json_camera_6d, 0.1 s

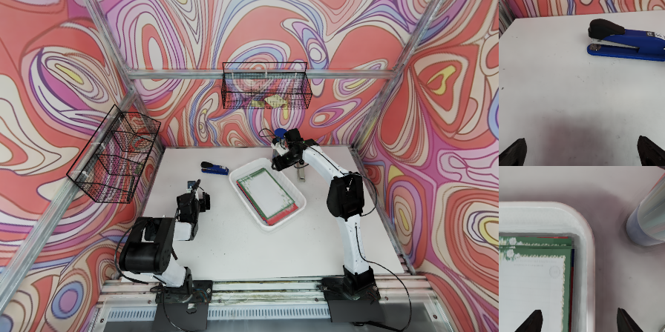R 141 -5 1006, -36 28 89, 82 -35 45, 62. L -249 137 945, -13 -39 91, 99 -3 13, 91. Camera 882, 0 -64 -77
{"right": {"position": [0.141, -0.005, 1.006], "rotation": [-0.440, -0.892, 0.106, 0.821, -0.352, 0.451], "gripper": 0.062}, "left": {"position": [-0.249, 0.137, 0.945], "rotation": [0.026, -0.919, -0.393, 0.991, -0.029, 0.133], "gripper": 0.091}}

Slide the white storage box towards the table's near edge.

{"right": {"position": [0.143, 0.002, 1.019], "rotation": [-0.440, -0.892, 0.104, 0.820, -0.352, 0.450], "gripper": 0.051}, "left": {"position": [-0.249, 0.137, 0.945], "rotation": [0.026, -0.919, -0.393, 0.991, -0.029, 0.133], "gripper": 0.091}}
